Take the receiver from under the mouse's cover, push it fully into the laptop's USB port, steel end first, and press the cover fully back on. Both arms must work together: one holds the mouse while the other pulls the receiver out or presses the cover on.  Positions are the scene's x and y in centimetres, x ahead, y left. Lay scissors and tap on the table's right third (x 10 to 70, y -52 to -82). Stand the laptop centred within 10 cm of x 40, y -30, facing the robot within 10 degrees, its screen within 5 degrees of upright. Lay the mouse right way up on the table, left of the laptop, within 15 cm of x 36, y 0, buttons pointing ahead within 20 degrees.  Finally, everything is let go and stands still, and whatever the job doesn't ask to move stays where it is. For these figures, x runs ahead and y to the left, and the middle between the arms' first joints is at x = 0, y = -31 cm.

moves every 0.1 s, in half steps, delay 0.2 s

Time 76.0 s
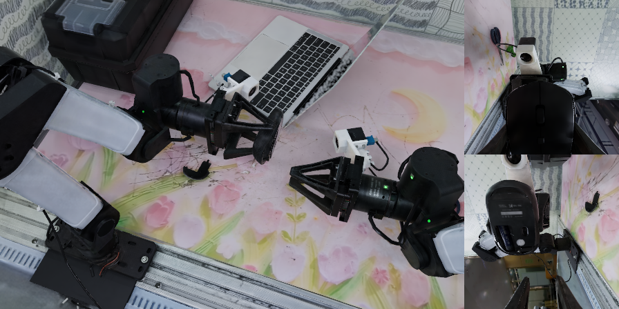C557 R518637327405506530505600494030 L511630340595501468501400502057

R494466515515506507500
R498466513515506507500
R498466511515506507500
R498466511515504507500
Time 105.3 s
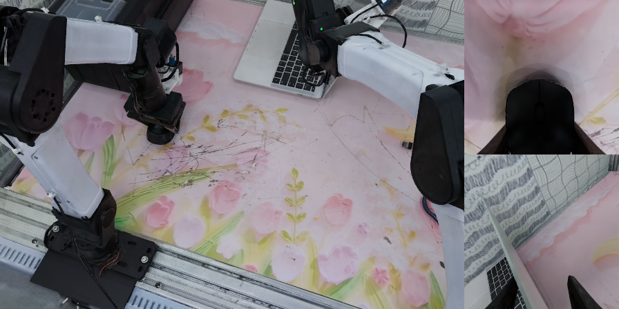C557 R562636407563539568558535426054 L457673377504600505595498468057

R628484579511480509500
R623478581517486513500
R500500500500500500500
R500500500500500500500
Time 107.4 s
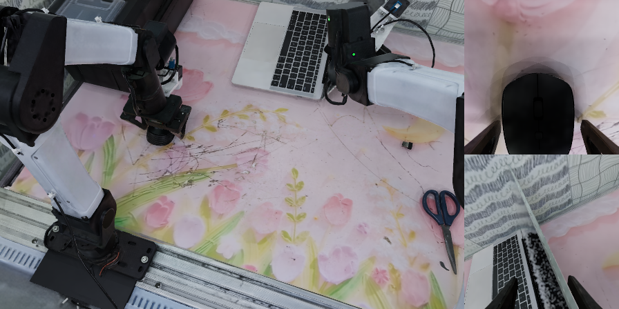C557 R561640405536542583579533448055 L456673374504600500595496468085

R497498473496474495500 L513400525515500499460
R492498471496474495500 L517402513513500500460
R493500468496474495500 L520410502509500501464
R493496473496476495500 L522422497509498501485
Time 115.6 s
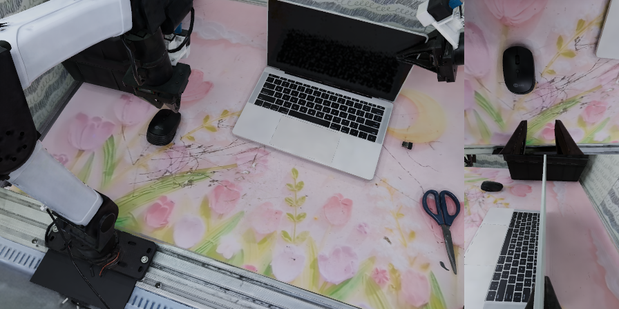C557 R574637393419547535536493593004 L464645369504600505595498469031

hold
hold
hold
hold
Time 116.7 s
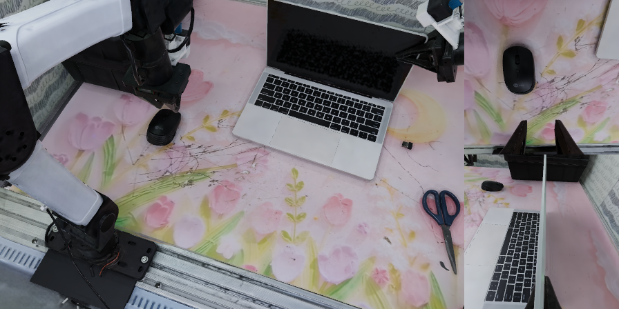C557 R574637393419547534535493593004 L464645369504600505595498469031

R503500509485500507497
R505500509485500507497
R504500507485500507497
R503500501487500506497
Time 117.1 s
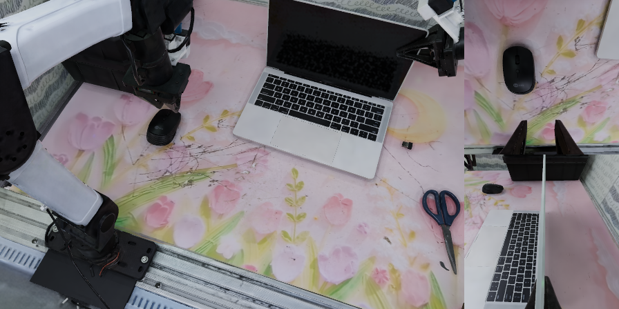C557 R575637396418548531535499594004 L464645369504600505595498469031

R500500494491500505497
R499500492493500504497
R499500490495500504497
R499500490495500504497
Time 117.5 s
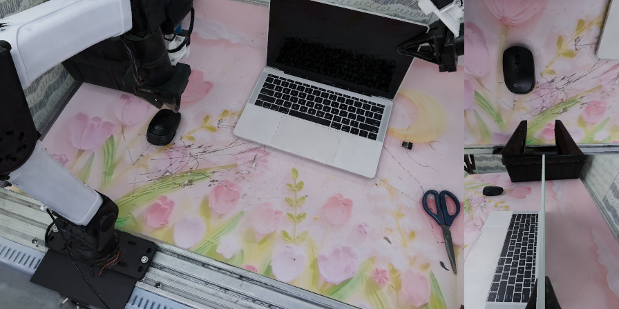C557 R576637397417548530535502594004 L464645369504600505595498469031

R499500490495500504497
R499500490495500504497
R499500490
R499500490
R497500492495500504540 L528506501500504500470
R498500494496500501540 L558512503500506500470
R503498501502500499531 L580518506499506498489
R517498518515502493506 L586518511503504497500
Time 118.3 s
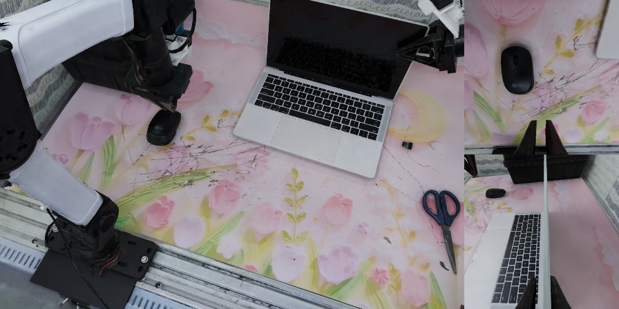C557 R573638395415546526535511593041 L468646368503600504594498466000

R525498525520502489500 L587518513
R529498528523502488500 L587516515505500496500
R548504517525502487500 L590516516
R566514507523502488500 L588516517503500497500
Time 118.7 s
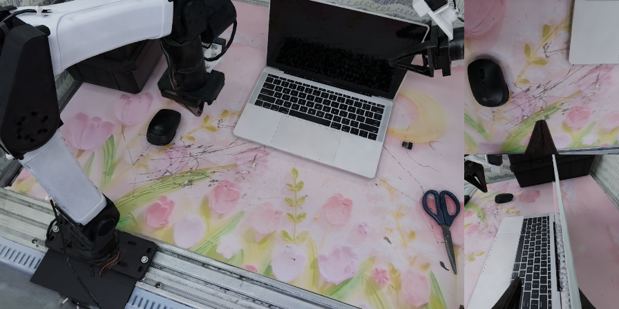C557 R572637393414545524534515593047 L482650368503600502592498460000

R582522498523502488500 L587518515
R586530486522502484483 L585518513503500497500
R585536477522502484483 L586520511503502497500
R579536471523500480490 L586518511
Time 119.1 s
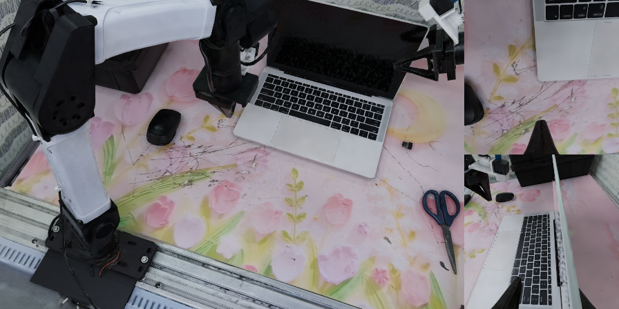C557 R577640391413543525534516593040 L497653370504600502591497458000

R565534461524498473500 L586518511501502497500
R558538453527496468500 L586520511502502499500
R552550448526496464500 L581522508500502500500
R552556455529496461500 L573524503500502500500
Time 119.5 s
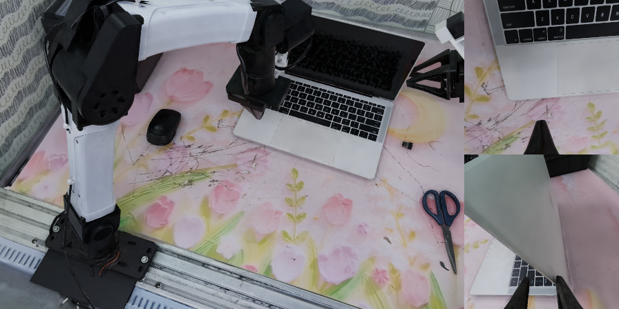C557 R582648382412541525535520591031 L512656371505600503589496454000

R554554465535496461500 L564524501
R555550471539496459500 L558524502499502503500
R558530495541496461500 L537518502
R561534494540498461500 L528522501
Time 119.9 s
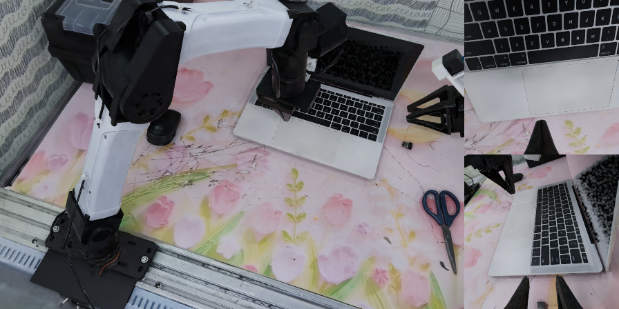C557 R581658369413545521535524591030 L525659372507600503588496452000

R559540486540496461500 L523524499
R557552470533496461500 L534528499
R557536489534496463500 L525524498
R555518513536496464500 L520532497
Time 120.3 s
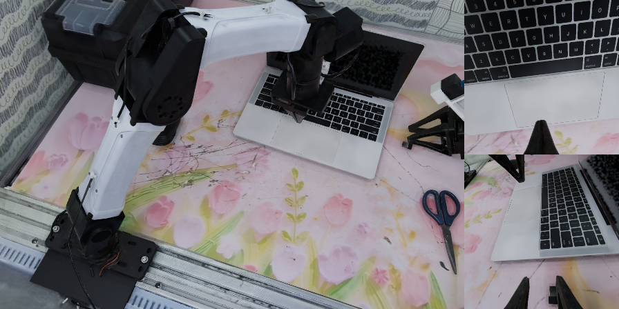C557 R583665361415549522536522591030 L530662373506600503587496451000

R550502529537496466500 L522538501
R548496530534496469500 L525544504
R548496528530496471500 L527550504
R545498527528496471500 L517546501
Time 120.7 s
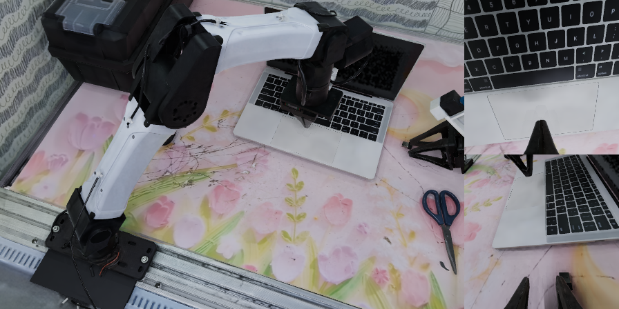C557 R584668360417551523536518591030 L534667372505600502587497451000

R541496526525498475500 L510542503
R531496523521498480500 L503540503
R519500519515498489500 L494544500
R511502513508500493500 L488548496
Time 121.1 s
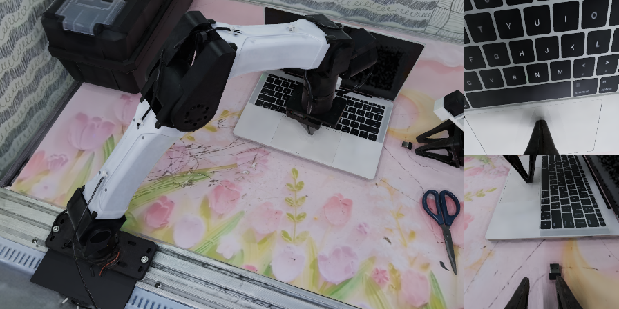C557 R588667361422556527536506593030 L536672372506600502587496451000

R504502507 L488550496
L485556494498500505500
L485560494496500508500
L485566493496500508500
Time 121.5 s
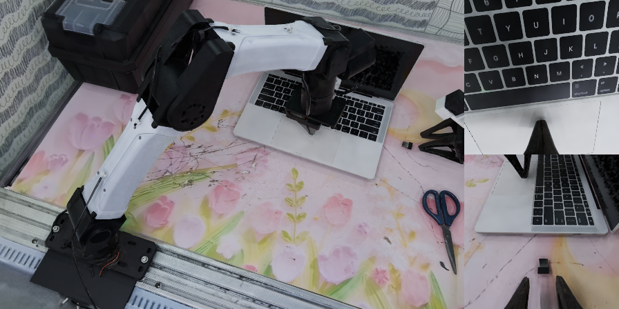C557 R590668363424558529536500593030 L536672372507600503587495451000

L483572493496500508500
L482578491496500508500
L482578491496500508500
L482576491495500510500
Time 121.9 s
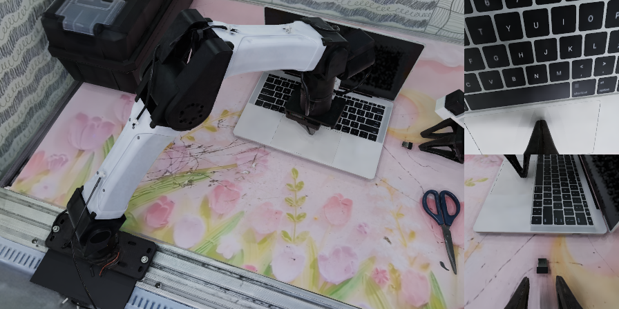C557 R590668363424558529536500593030 L536672372509600504587494451000

L482576491495500510500
L482576491493500511500
L482576491493500511500
L482576491495500510500
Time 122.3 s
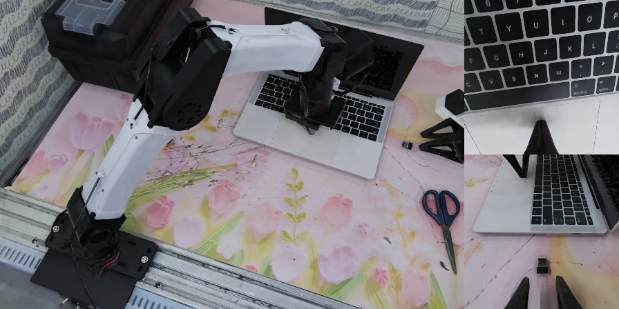C557 R590668363424558529536501593030 L536672372509599505587494451000

L482576491495500510500
L482576491493500511500
R494502500 L482576491494500513500
R488506502 L482576491494500513500
R485508505503500501500 L482576491494500513500
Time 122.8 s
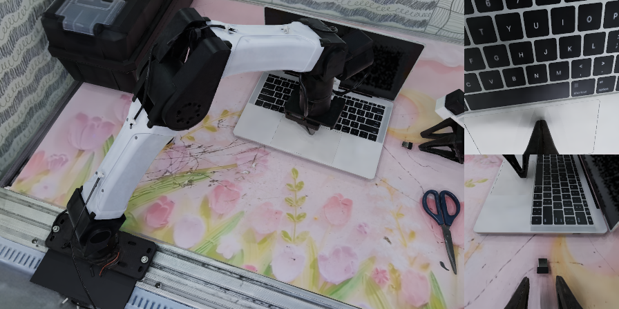C557 R590668363424558529536501593030 L536672372510599505587494451000

R486506509 L482576491493500511500
R486506513 L482576491494500513500
R482504515506500500500 L482576491494500513500
R480506515507498502500 L482576491494500513500
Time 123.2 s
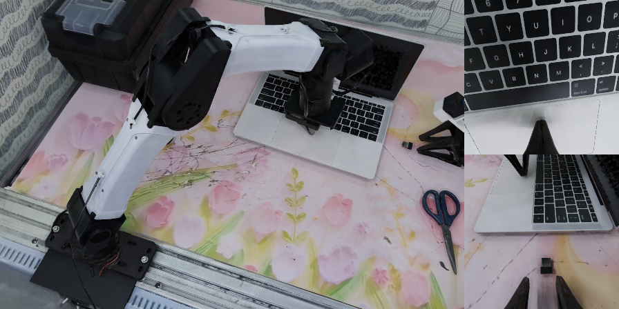C557 R589669362424558529538503593030 L536672372510599505587494451000

R484508514507498502500 L482576491494500513500
R490508514507498502500 L482576491494500513500
R491512510 L482576491494500513500
R492516507 L482576491494500513500
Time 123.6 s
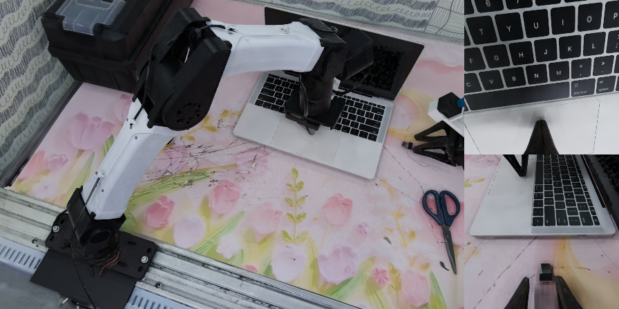C557 R588670363424558530537501593030 L536672372510599505587494451000

R491520505 L482576491493500511500
R492522507 L482576491494500513500
R489522506 L482576491494500513500
R489520504 L482576491494500513500
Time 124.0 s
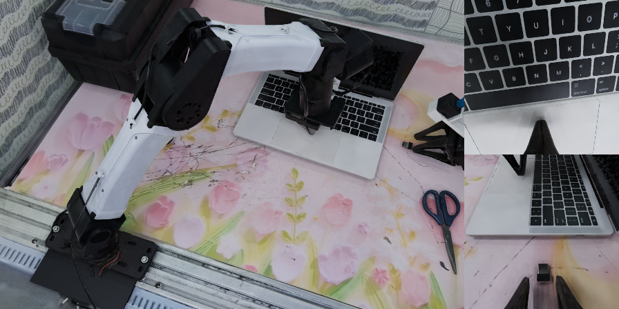C557 R588670364425558531538500593030 L536672372510599505587494451000

R489520504 L482576491494500513500
R488518502 L482576491493500511500
R488518502 L482576491493500511500
R488518502 L482576491494500513500
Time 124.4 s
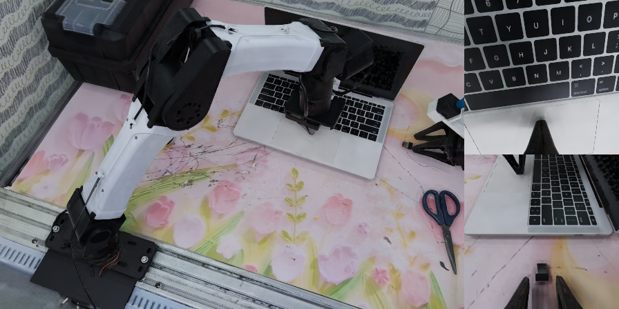C557 R588671364425558531538499593030 L536672372510599505587494451000

R490518501 L482576491494500513500
R494518500 L482576491494500513500
R497510499 L482576491494500513500
L482576491494500513500
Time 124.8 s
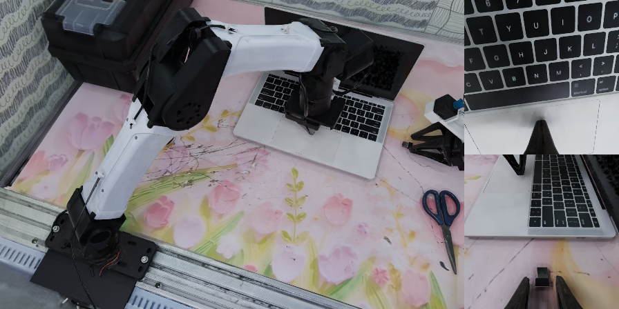C557 R587673364424557530537500593030 L536672372510599505587494451000

L482576491494500513500
L482576491494500513500
R500500500499500498476 L482576491494500513500
R500500500499500498476 L482576491493500511500
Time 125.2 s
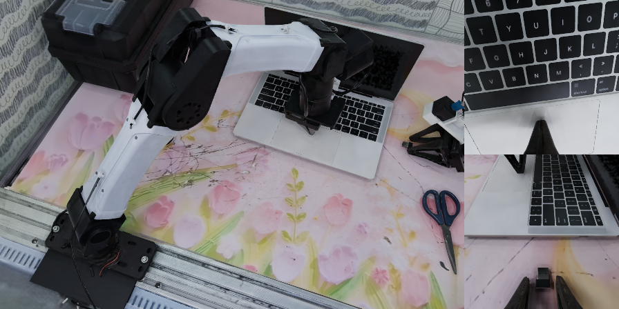C557 R587673364423557530537500593030 L536672372510599505587494451000

R502500499499500498490 L482576491494500513500
R502500499500500500494 L482576491494500513500
R502500499499500498494 L482576491494500513500
R502500499499500498494 L482576491494500513500
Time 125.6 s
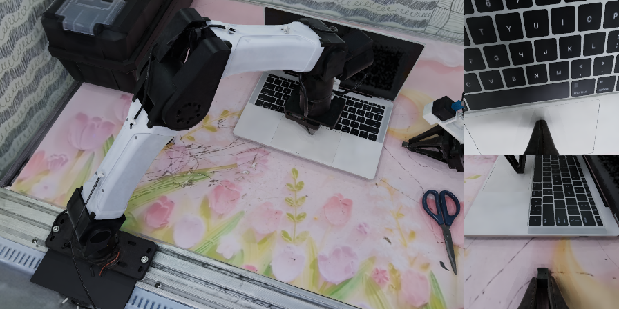C557 R586673364423557530537500593013 L536672372510599505587494451000

L482576491494500513500
L482576491494500513500
L482576491494500513500
L482576491494500513500
L482576491494500513500
L482576491493500511500
L482576491494500513500
L482576491494500513500
R500494500 L482576491494500513500
R497490499 L482576491494500513500
R498486501 L482576491493500511500
R496482501499502498490 L482576491494500513500
R495478516497508492490 L482576491494500513500
R496476531495516485490 L482576491494500513500
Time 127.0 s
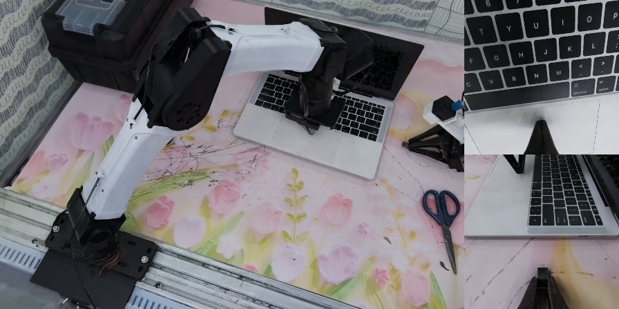C557 R586673364423557530537501593014 L536672372510599505587494451000

R498472551492522477490 L482576491494500513500
R502472563493528473490 L482576491494500513500
R509478552497524480490 L482576491494500513500
R514480552500522481490 L482576491494500513500
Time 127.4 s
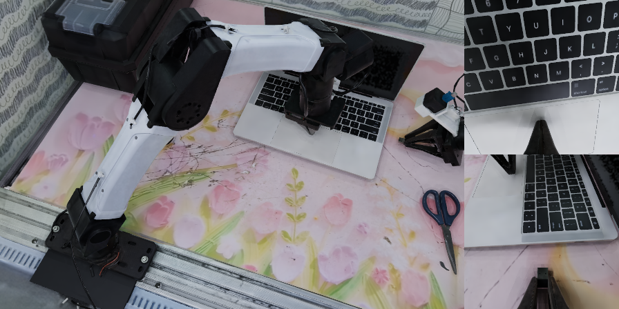C557 R584672368430565531544504590014 L536672372510599505587494451000

R515482550501518485490 L482576491493500511500
R511480545504514486490 L482576491494500513500
R507478546508508491490 L482576491494500513500
R508480544508506493490 L482576491494500513500
